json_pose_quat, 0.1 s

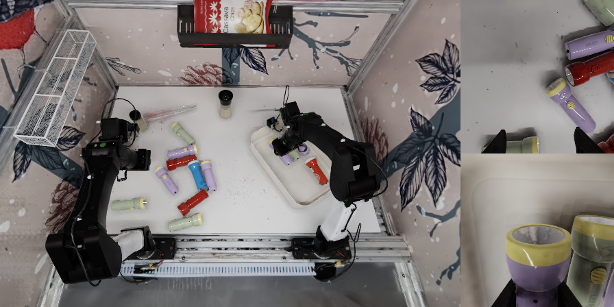R 368 -190 55, 11 11 -99, 54 -84 -3, 37. L 266 330 152, 33 -1 -94, 0 -100 1, 61. Camera -90 32 911, 46 -2 -89, 0 -100 2
{"right": {"position": [0.368, -0.190, 0.055], "rotation": [0.037, -0.957, -0.279, -0.069], "gripper": 0.037}, "left": {"position": [0.266, 0.330, 0.152], "rotation": [0.003, 0.986, 0.000, 0.169], "gripper": 0.061}}

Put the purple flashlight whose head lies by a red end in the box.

{"right": {"position": [0.376, -0.191, 0.036], "rotation": [0.022, -0.959, -0.268, -0.085], "gripper": 0.015}}
